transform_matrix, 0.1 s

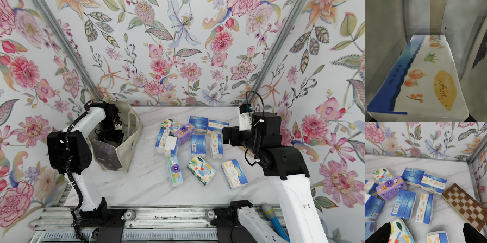R 273 -279 335, 80 8 -60, 9 -100 0, 94. L 341 334 111, -20 12 -97, -10 -99 -10, 69. Camera -59 -61 793, 64 0 -77, 0 -100 0
right matrix: 0.596 0.092 0.798 0.273 0.053 -0.996 0.075 -0.279 0.801 -0.003 -0.598 0.335; gripper: 0.094
left matrix: 0.976 -0.101 -0.195 0.341 -0.078 -0.989 0.123 0.334 -0.206 -0.105 -0.973 0.111; gripper: 0.069

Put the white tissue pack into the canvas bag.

right gripper: 0.095
left matrix: 0.975 -0.102 -0.196 0.344 -0.078 -0.989 0.123 0.333 -0.206 -0.105 -0.973 0.112; gripper: 0.076
